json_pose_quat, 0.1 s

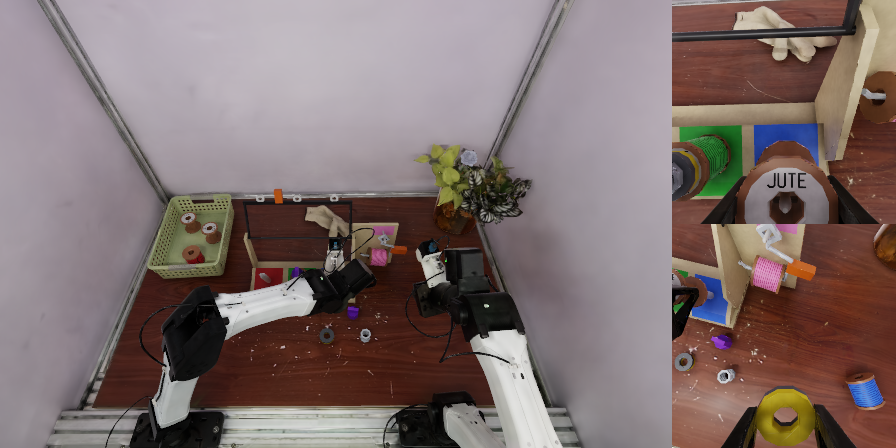R 239 -265 227, 56 15 -81, 25 -97 -1, 39. L 343 -59 123, 73 0 -69, -2 -100 -2, 53. Camera -112 -68 900, 63 0 -77, -1 -100 -1
{"right": {"position": [0.239, -0.265, 0.227], "rotation": [0.042, -0.944, -0.120, -0.304], "gripper": 0.039}, "left": {"position": [0.343, -0.059, 0.123], "rotation": [0.007, -0.918, 0.013, -0.397], "gripper": 0.053}}

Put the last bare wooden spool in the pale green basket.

{"right": {"rotation": [0.043, -0.944, -0.120, -0.303], "gripper": 0.000}, "left": {"position": [0.330, -0.058, 0.161], "rotation": [0.000, -0.914, 0.006, -0.405], "gripper": 0.013}}
